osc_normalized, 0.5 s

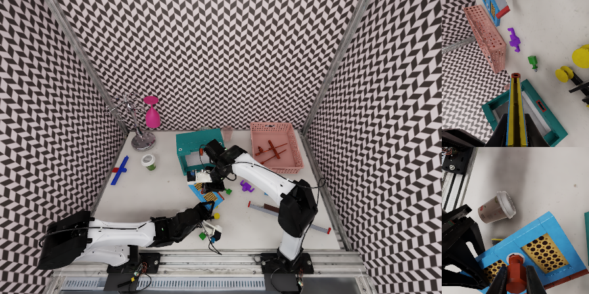R 237 21 176, -13 52 -84, 98 21 -2, 20. L 191 -3 126, 71 -56 -42, -11 51 -85, 14. Camera -119 -55 878, 64 1 -77, 0 -100 -1

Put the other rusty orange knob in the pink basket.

[-0.001, 0.002, -0.002, 0.083, -0.382, 0.643, 0.80, 0.000, 0.000, 0.000, 0.000, 0.000, 0.000, 1.00]
